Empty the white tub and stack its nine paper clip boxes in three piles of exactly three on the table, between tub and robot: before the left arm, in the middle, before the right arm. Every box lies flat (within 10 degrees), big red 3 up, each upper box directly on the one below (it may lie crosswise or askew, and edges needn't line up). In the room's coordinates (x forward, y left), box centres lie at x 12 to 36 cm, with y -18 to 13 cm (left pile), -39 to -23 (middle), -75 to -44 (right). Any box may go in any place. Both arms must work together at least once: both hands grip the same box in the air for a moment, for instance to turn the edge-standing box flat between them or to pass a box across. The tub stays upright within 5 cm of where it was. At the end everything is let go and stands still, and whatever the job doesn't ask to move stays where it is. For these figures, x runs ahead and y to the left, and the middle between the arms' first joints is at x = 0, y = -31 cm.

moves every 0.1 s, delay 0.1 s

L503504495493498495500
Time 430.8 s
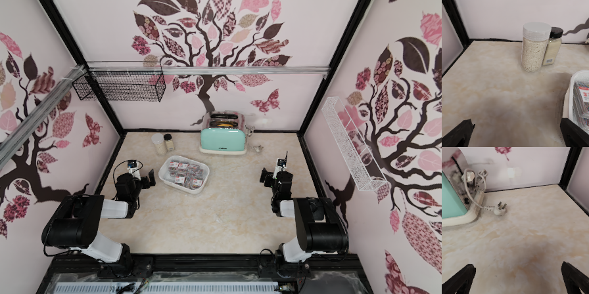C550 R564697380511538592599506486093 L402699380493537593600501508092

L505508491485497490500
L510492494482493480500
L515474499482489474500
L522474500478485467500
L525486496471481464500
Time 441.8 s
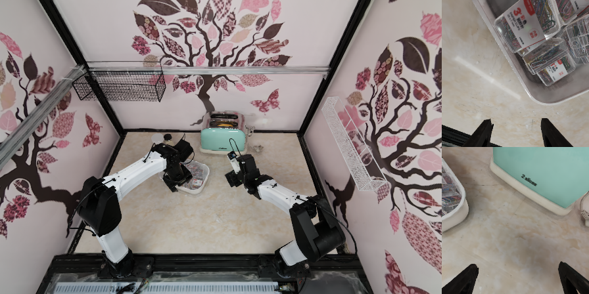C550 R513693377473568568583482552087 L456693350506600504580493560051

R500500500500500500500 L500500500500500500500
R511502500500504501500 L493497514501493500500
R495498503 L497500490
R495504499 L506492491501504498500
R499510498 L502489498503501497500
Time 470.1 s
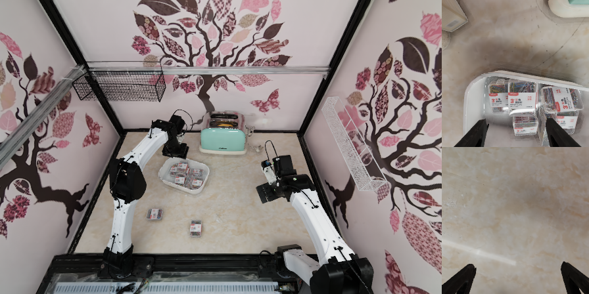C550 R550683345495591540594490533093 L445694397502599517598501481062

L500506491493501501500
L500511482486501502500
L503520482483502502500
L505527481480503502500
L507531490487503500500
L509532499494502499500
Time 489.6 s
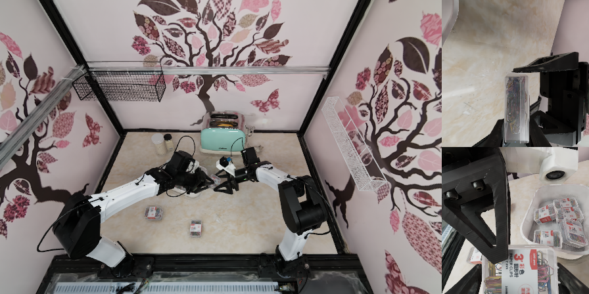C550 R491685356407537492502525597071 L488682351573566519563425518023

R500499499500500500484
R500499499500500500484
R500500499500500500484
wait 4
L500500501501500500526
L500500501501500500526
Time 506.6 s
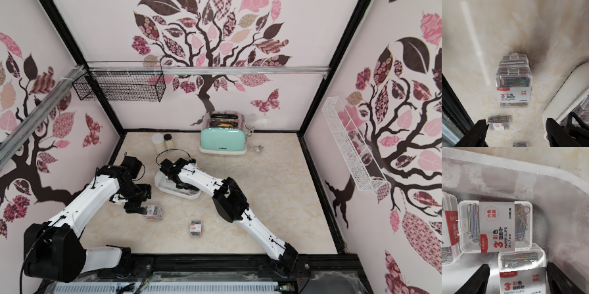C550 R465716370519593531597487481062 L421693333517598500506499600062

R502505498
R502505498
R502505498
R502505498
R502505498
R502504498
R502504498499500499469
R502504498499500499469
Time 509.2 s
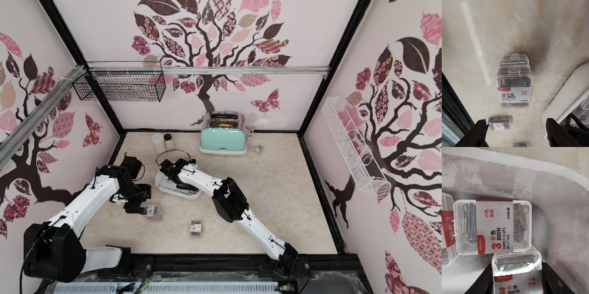C550 R465717370520593531597486481049 L421693333517598500506499600062

R500502500
R500502500
R500502499
R501502499
R501502499
R501502499
R501502499
R501502499
R501502499
R503496498499500499490
R506490496498500497490
R501481500500500500490
R497472503502500503490
R494463505505500505490
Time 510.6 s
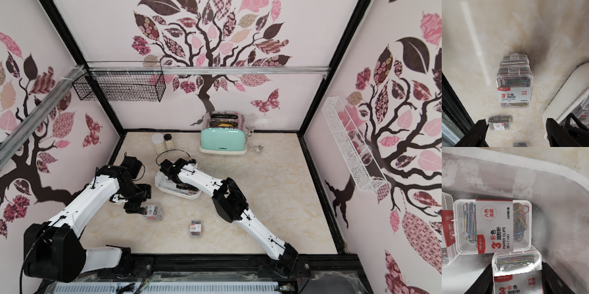C550 R465716370520593530597486481049 L421693333517598500506499600062

R495457506506500506490
R491442510510500510490
R487426514515500515490
R491418511514500514490
R497415507512500511490
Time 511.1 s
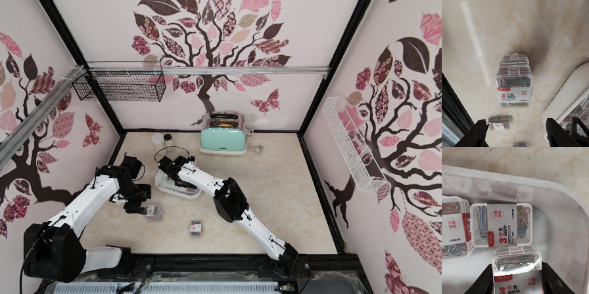C550 R463710371515593534598491481049 L421693333517598500506499600062

R510432499506499505490
R522451490501498499490
R542465477494496491490 L502500514501500502500
R553469468491495488490 L504501528503499503500
R557469467498494497490 L509500554505499506508
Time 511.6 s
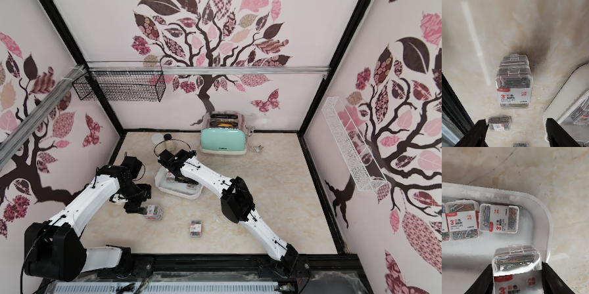C550 R468698367515593533598491482049 L421694334516599499506500600062

R557468470506493507490 L513497574508499508508
R567471464508493510490 L517497589509499509515
R568472463509492511490 L517498593509499509511
R568483462507492508490 L516500588508499509509
R569493460505492506490 L516502582507499508500
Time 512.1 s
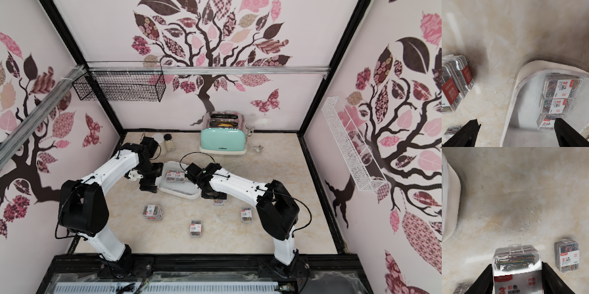C550 R500696346518594529598484490049 L427695364507600505508494600080

R561498464504493504490 L514505564506499506500
R555499467504493504490 L512508548505499504500
R538496478504495504490 L507508522
R528495485504498503490 L505506508500499501500
R512492495504499503490 L504503502
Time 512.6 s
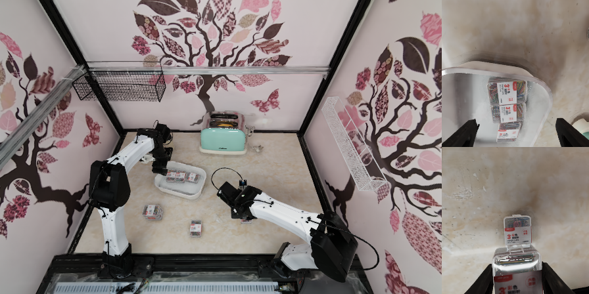C550 R526699329516594530599485496049 L431699386502599512509488599083

R504492500503499503490 L504502502
R500491503503499503490 L504502502
R499490504503499503490 L504501502
R500490503503499502490 L504502502
R500490503503499502490 L504501502
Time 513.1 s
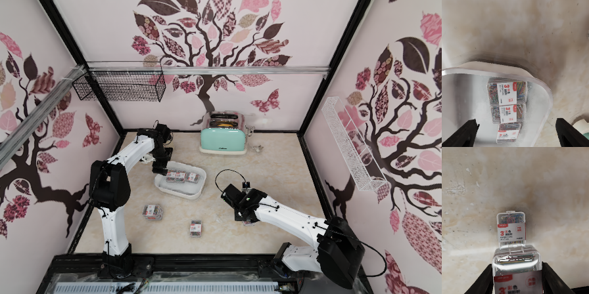C550 R528700328515594530599485496049 L431699386502599512508488599083

R500491503503500502490 L504501502
R500493502 L503499501
R500495502
R500497502
R500497502
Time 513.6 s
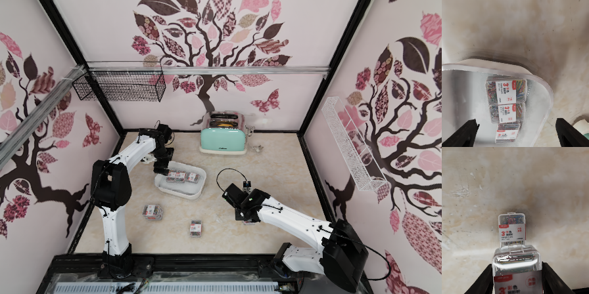C550 R528698328513594532599487496049 L432699386502599512508488599083

R499497502
R499497502
R500498501
hold
hold
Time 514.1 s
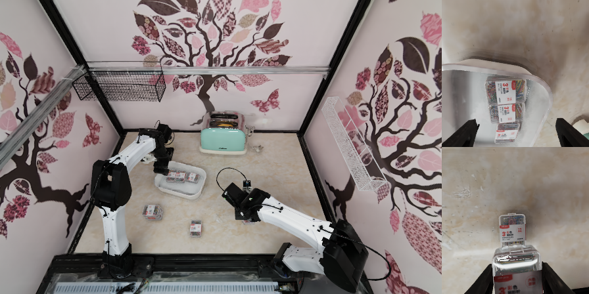C550 R528698328513594533599488496049 L432699386502599512508488599083

hold
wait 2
R499500506500499500490 L501500499
R498500512501498501490 L502500498
R497503522502499502490 L505506499501500500500
R493508530503499503490 L507513500502500500500
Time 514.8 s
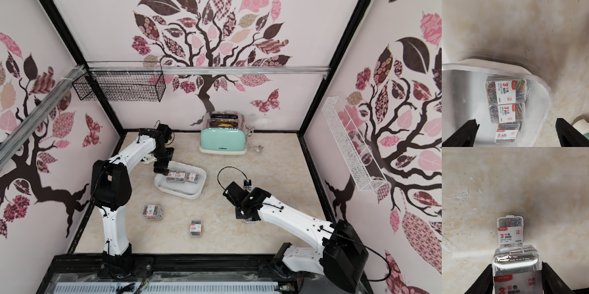C550 R528697330514593533599487496049 L433699386502599512508488599083

R492518528502500503490 L507522500503500499500
R490524524502500503490 L505529501
R491527515502499504490 L502529502
R493531507501499503490 L502527504503500499500
R499529498498499501490 L502527505
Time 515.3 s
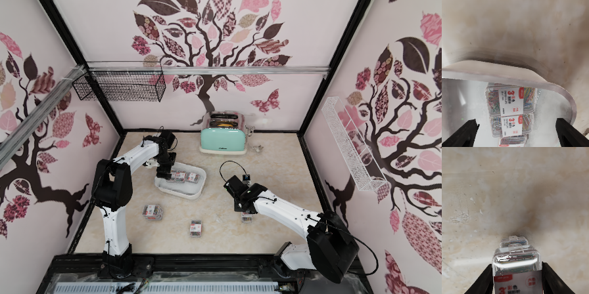C550 R528703338513592536599489493049 L434708385501599512508488599083

R502526494496500499490 L503527506
R501518495496500499490 L501528500500500500500
R501513495497500500490 L499528494497500501500
R500510496 L499520494
R500510496 L500514497
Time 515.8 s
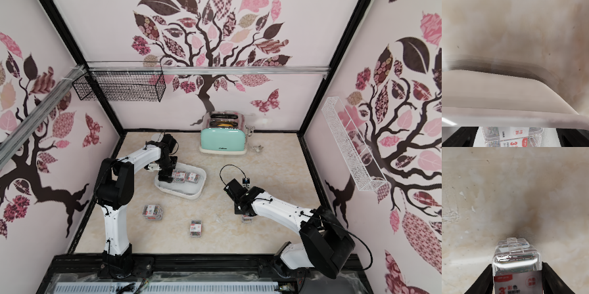C550 R528708338514593534599487494049 L434715385501599512508488599083

R501509496 L500509498
R501509495 L500509498
R500508496 L500509497
R499506497 L500509497
R499503499 L499508498
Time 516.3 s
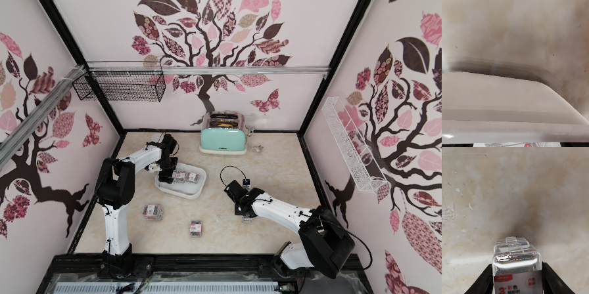C550 R529710337514593534599487494049 L434717384501599511509488599083

L499505499
L500502500
hold
hold
R501500500500500500514 L499500500500500500468
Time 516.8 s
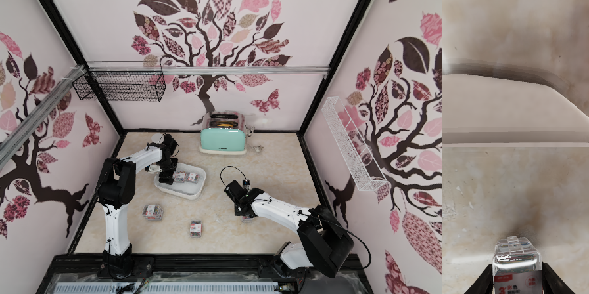C550 R528710337514593533599488494049 L434718384501599511509489599083

R501500500500500500514 L499500500500500500468
R500500500500500500512 L499500499500500500482
L500500499500500500482
L500501499500500500482
L499500499
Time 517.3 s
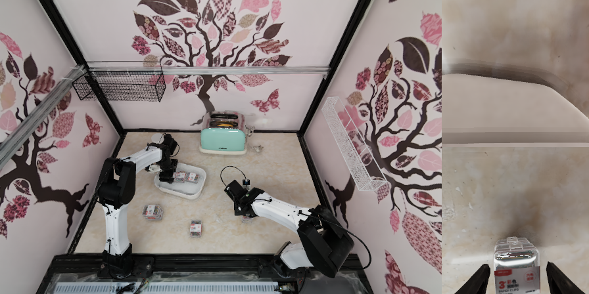C550 R529710337514593533599488494062 L434718384501599511508489599069

R504493495498499498500
R507487491496499496500
R507472492495501499500 L498489492497500500490
R505458495496503504500 L497478486494500501490
R505451504500510516516 L496455482493501502490
R508454508501515524516 L497433480492502502490
R511463510503517529524 L503421487498512500490
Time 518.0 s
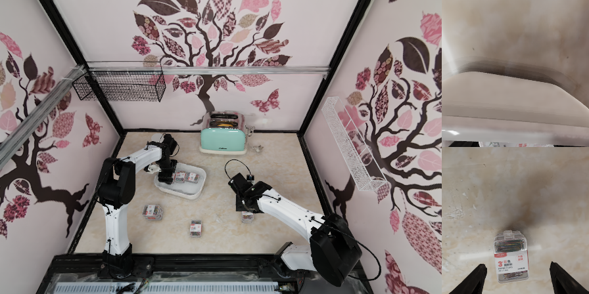C550 R531700337509595530599495487073 L433715381499600505509495600069

R509468512505516532516 L507418488501520499490
R509476509506512524509 L513437482503534499490
R511483506506509515500 L520456477503544500490
R505492502504504508500 L524472465500554500490
R500496501503501504500 L526478457498559500490
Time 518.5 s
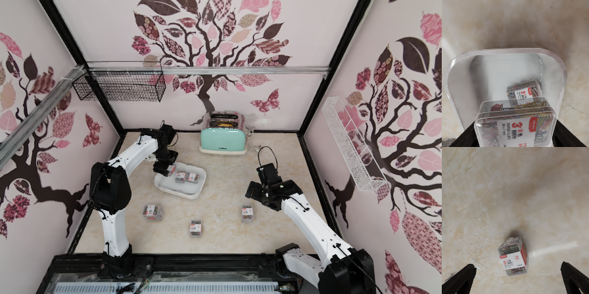C550 R540690341491593537591523465092 L437695379501600508538493592069

R497497501502499503500 L527480451498565500490
R497496503503499502500 L529478449498570499490
R497495503503499502500 L531480447499575497490
R497495503503499501500 L532482446499578497490
R498496502 L531487444498579496490
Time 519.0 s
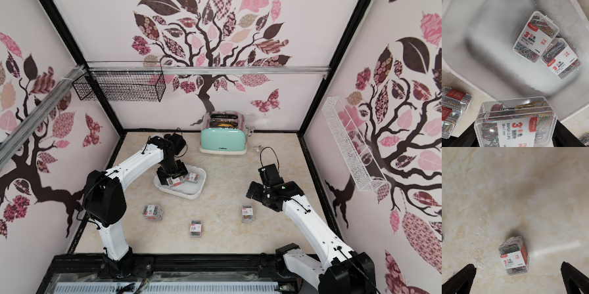C550 R540690340489592537590525464092 L448692360502600501593498537069

R498497502 L532489444498580495490
R499498501 L532493445498580494490
L532495446498579493490
L531497449498576492490
L530498452498574491490
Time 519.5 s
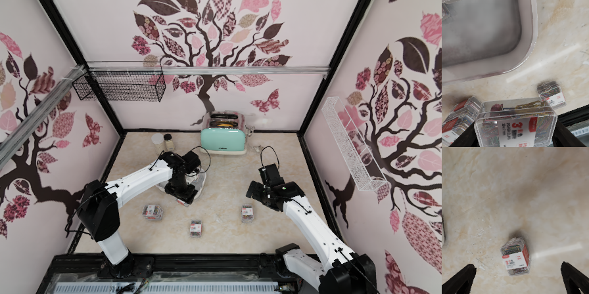C550 R539689341489592539590526465092 L459694338499600493583497444069

L528499457498566490490
L527500461498560490490
L525499467498550490490
L523498472498543490490
L516496480498528491490
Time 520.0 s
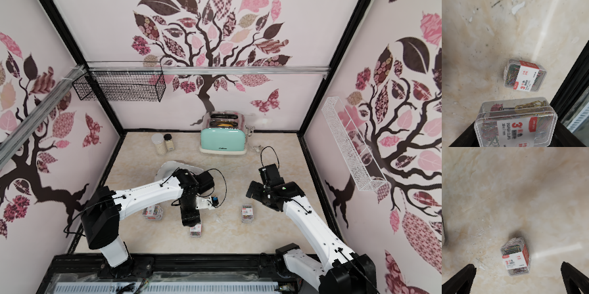C550 R539689341489591539590526465092 L467699322495599489520490403069

L511495485498516493490
L508493491498508494490
L508491494499505494490
L507490496499503494490
L507490496499503494490
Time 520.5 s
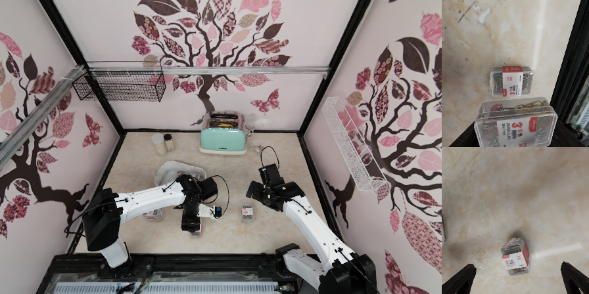C550 R539689341489591539590526465092 L469700318494599489503489401069

L507490495499502495490
L507490495499502495490
L506491496499502495490
L505491498499501495490
L503494499499500497490
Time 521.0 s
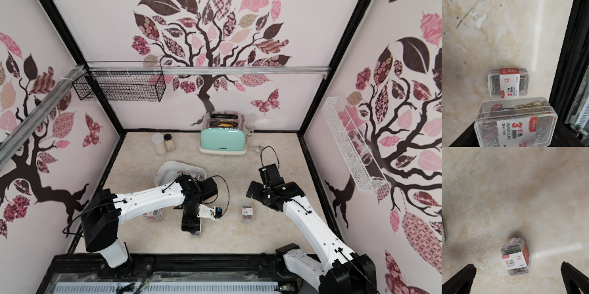C550 R539689341489591539590526465092 L470699317497599488501488401069

L502497500
L502499501
L501499502
hold
hold
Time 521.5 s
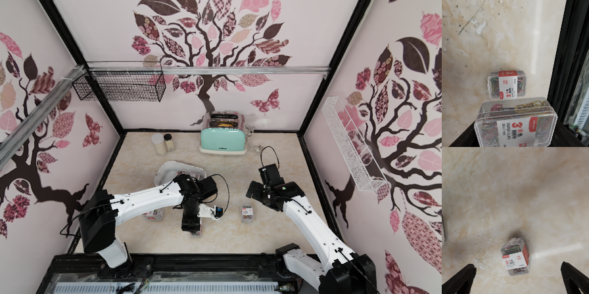C550 R539689341489591539590526465092 L471698317500599488500488401069

L499501499
L499501499
hold
hold
L499502500
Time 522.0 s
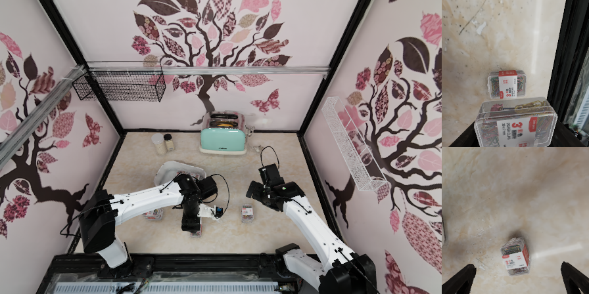C550 R539689341489591539590526465092 L471698317499599487500487401069

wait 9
L499501501501501500490
L498502502
L500508504502502499490
L501515507503503498490
L501525506503503498490
L501531506502503498490
L501531507502502498490
L503528507502501498490
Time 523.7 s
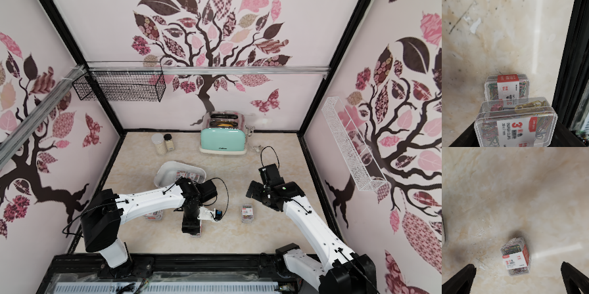C550 R539689341489591539590526465092 L470705316499599487498487401069

L500521505502501499490
L497517502501501500490
L496511501
L497507501
L498504502
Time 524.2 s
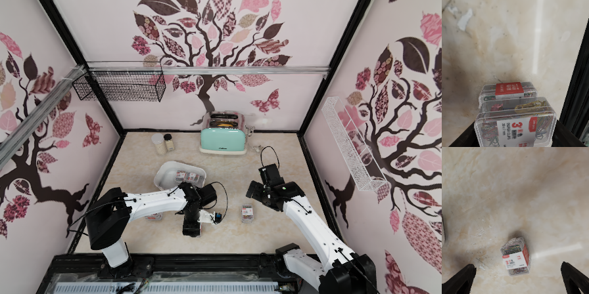C550 R539689341489591539590526465092 L470711316499599487498487401069

L498503502
L498503502
L497503502
L498502502
L498501502
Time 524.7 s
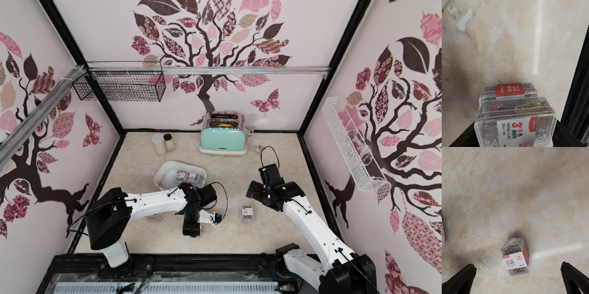C550 R539689341489591539590526465092 L470712317499599487498487401069

L499500502500500500514
L500500501500500500514
L500500500500500500512
hold
hold
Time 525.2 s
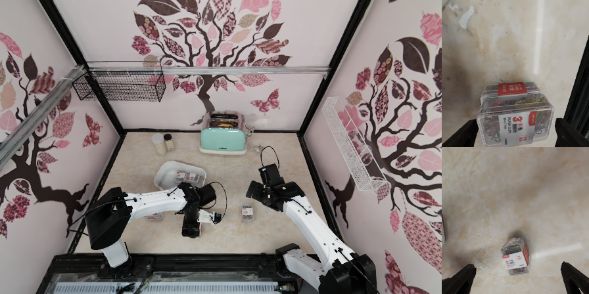C550 R539689341489591539590526465092 L469712317499599488498488401081

hold
L496491496498500502500
L491482494497500504500
L489467498497501504500
L490454504498502501500
L488452526501505495500
L484457542504507491500
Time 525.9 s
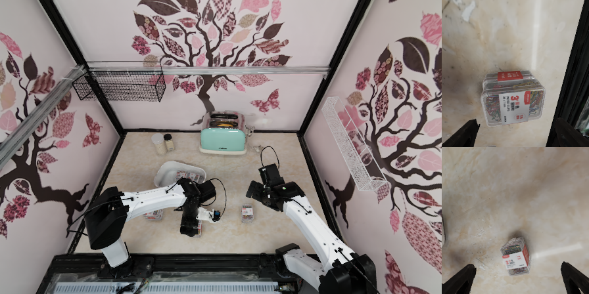C550 R539689341489591539590526465092 L468705319496599486497486401081

L476468560506508489500
L472476570507509489500
L469481578509510489500
L470486582510510490500
L471493581510509491500
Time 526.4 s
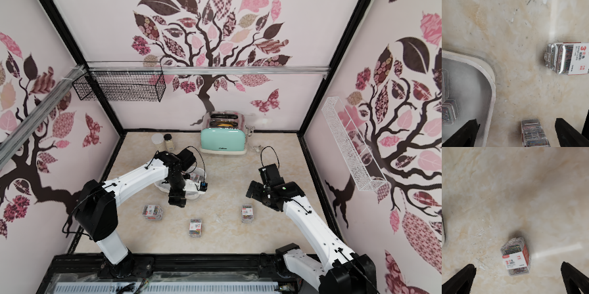C550 R539689341489591539590526465092 L456695347509600496495496400081

L475496581511509492500
L480500574511507493500
L485503567511506494500
L493506548509504494500
L499508535507503495500
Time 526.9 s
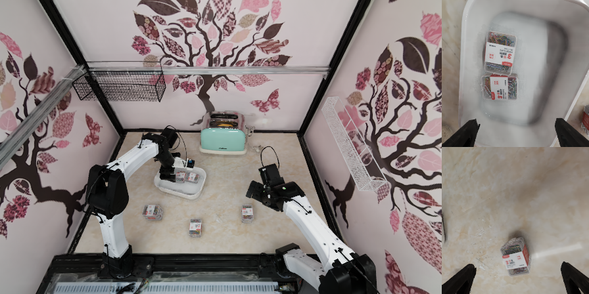C550 R539689341489591539590526465092 L443697377513599507492508401081

L504506518504502496500
L507503509501501496500
L507499505501500496500
L506498504501500496500
L506497504501500496500
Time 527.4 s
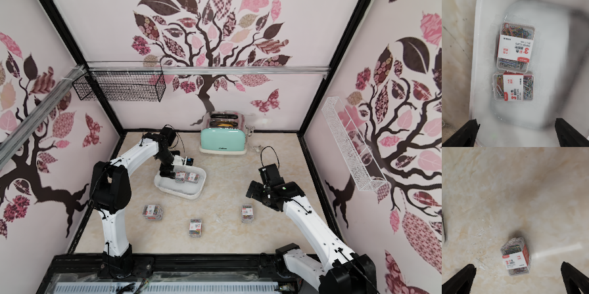C550 R539689341489591539590526465092 L442700382514599509491510401081

L506497503500500496500
L506497503500500496500
L506497503500500497500
L505498503
L503498502
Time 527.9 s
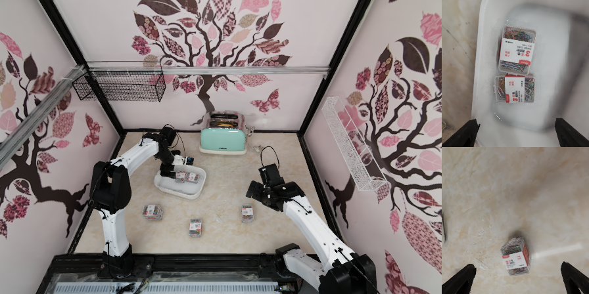C550 R539689341489591539590526465092 L443700382516598509491511401081

hold
hold
hold
hold
hold
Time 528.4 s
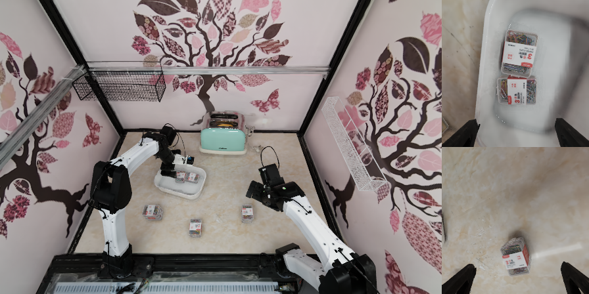C550 R539689341489591539590526465092 L444699383517598509491511401081

L496501502501499500500
L492502504
L490507508503498500500
L490513511504498499500
L493518504502499500500
L496520496499500501500
L498514495
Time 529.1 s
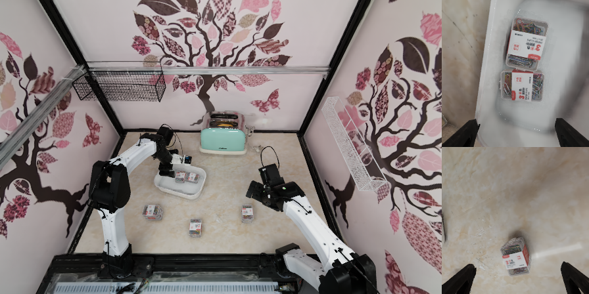C550 R539689341489591539590526465092 L441702385517598511494512401081

L499509497
L500506498
L499506498
L499506498
L499504498
